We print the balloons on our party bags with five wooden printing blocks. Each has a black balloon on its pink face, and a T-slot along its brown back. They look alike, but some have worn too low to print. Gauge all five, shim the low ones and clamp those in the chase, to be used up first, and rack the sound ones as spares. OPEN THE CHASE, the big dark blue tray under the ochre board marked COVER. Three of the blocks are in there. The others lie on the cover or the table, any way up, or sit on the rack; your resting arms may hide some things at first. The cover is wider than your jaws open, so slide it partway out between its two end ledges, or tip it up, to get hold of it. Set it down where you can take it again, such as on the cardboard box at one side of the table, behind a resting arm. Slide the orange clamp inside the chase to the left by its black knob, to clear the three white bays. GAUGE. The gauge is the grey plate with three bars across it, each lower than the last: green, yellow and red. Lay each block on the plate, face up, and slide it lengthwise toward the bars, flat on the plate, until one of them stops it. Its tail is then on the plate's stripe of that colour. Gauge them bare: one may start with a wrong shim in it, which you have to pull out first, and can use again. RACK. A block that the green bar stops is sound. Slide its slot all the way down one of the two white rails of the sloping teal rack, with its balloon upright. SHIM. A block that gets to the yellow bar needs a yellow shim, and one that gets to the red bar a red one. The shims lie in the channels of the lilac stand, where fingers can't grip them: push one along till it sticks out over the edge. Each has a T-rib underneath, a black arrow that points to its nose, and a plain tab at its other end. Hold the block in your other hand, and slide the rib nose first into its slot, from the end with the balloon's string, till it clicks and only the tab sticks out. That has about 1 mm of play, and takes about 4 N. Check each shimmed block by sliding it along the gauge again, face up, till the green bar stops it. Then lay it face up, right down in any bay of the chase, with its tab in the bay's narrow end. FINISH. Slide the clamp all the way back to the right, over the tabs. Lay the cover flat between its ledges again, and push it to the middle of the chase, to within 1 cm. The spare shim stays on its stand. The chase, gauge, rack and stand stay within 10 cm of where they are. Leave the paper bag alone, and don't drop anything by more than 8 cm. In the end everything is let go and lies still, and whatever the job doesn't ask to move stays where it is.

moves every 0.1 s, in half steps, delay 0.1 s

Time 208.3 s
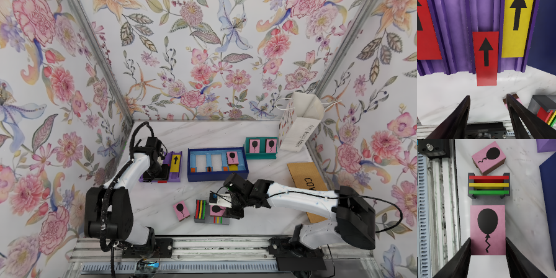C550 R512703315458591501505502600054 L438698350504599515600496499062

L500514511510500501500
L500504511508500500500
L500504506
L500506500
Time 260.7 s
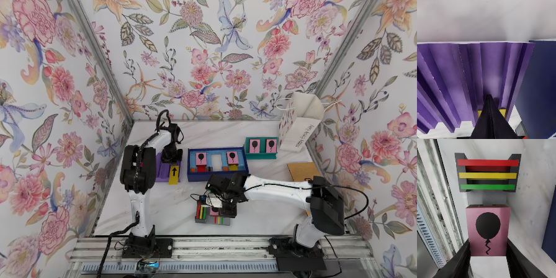C550 R513704315491600501507500600054 L450710377503600499600497500000

L503450511
L503438514
L503432514
L502448474506500500540
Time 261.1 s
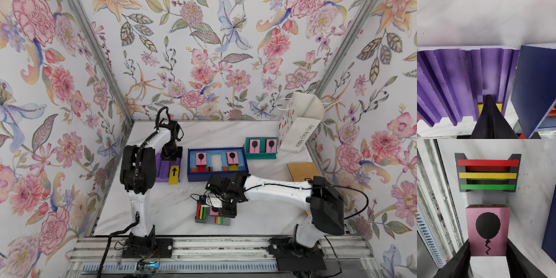C550 R513704315491600501507500600054 L450705379503600501600497500000

L502460436508500500540
L501464390514500499540
L505462377524500500523
L507472389530498500516
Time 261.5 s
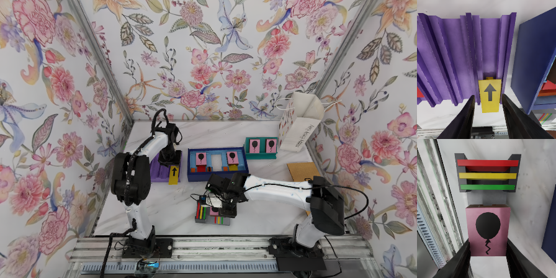C550 R513704315491600501507500600054 L450700366503600503600497499052

L505482409531496499505
L504506457523496499500
L502526491514496499500
L505522515508496500500
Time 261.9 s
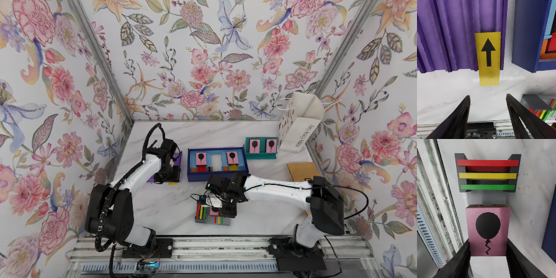C550 R513704315491600501507500600054 L450698348503599514600497498062

L504516517506496500500
L503508514
L502506510
L500508506
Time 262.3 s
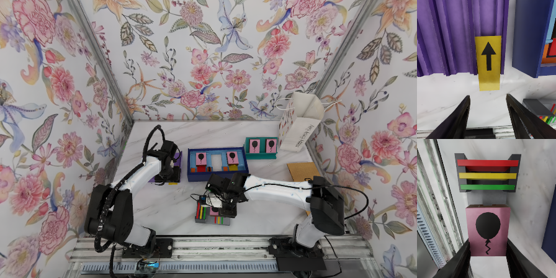C550 R513704315491600501507500600054 L451699350503598518600497499062

L502508504
L500506503
L501504501
hold
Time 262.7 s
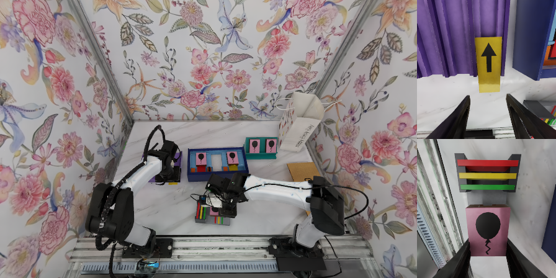C550 R513704315491600501507500600054 L451700350503598518600497500062

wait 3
L500508500
L501516501
L503528503
L506536505503498500500
L506536508
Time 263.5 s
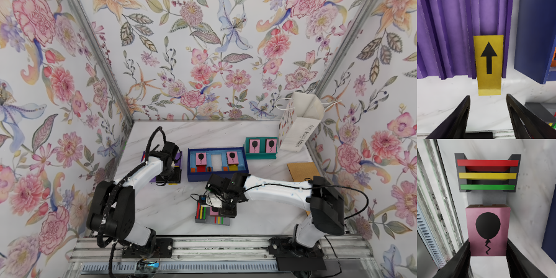C550 R513704315491600501507500600054 L451703350503599517600497500062

L506532511
L503522514
L505518513
L505510510
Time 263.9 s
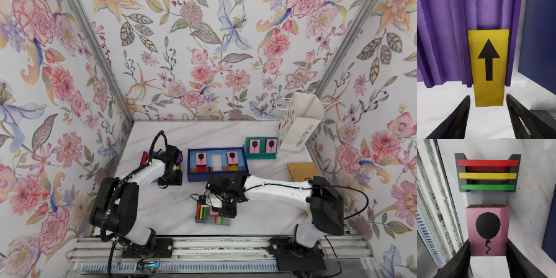C550 R513704315491600501507500600054 L451709350502598517600498501062

L502504507
L502500504
hold
hold
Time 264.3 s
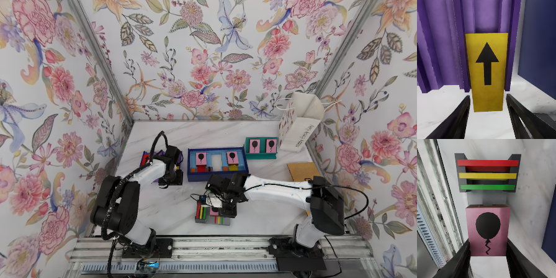C550 R513704315491600501507500600054 L452710351503598518600497501062

hold
R492494512495514512490 L500500500500500500468
R481486523490528520490 L500500500500500500468
R468474541480548539490 L500500500500500500483
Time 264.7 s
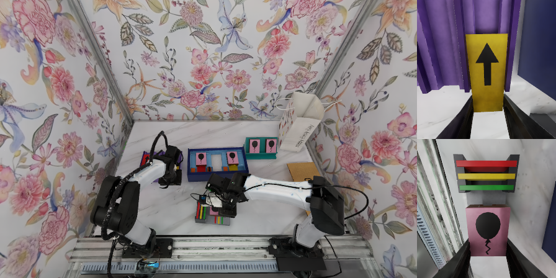C550 R513704316490600500510501600054 L452710352502598519600497501045

R453460551475562553490 L500500500499500499487
R440448556467568565490 L500500500499500499487
R432434559466570572490 L500500500499500499487
R425422564461566578490 L500476500
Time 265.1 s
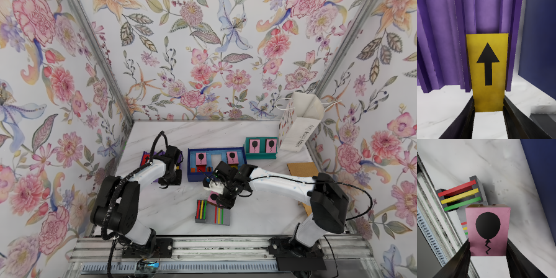C550 R509702326470595496540516590054 L452710351502598519600498501043

R425416567458564581490 L501452501
R425406572453558584490 L521418498512494490490
R428398575451554586490 L538392497526486478490
R430386582448544588490 L565384489545476457490
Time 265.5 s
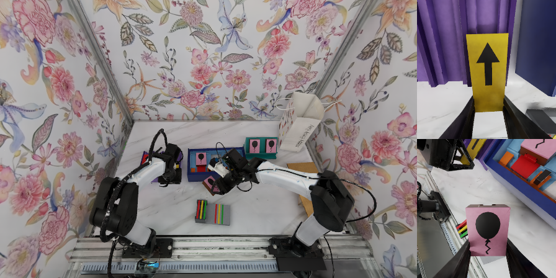C550 R502694338439579495559549565054 L453705351503598520600496502043

R433384585444538590490 L586392484554470441490
R440382592440526592490 L595408476552468426490
R447376596437516592490 L600412480547468416490
R459366595440502586490 L603402489543470406490
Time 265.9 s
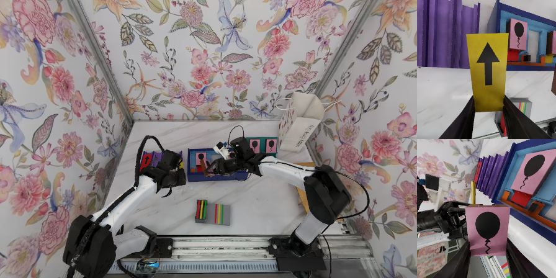C550 R494682353413549497546584530054 L464691345524586545595469509043

R466350596445490583490 L604390490540474398490
R474346579462482571490 L603382486532482391490
R484358559474476558490 L598374482528490387490
R491392522489478539490 L594368475522498384490
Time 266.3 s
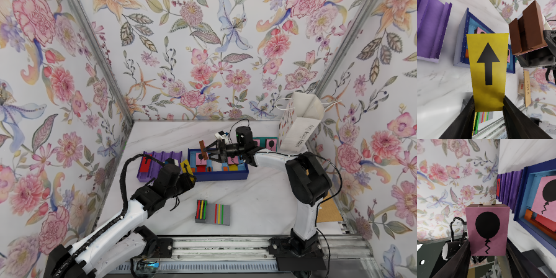C550 R490670371401515492515599498054 L479681340551560561571430510043

R496422502501482525490 L589364468518506383490
R498448490506488514490 L591362478511512388490
R500462494510490509490 L592362489510516392490
R500468497512494508490 L575380522511512417490
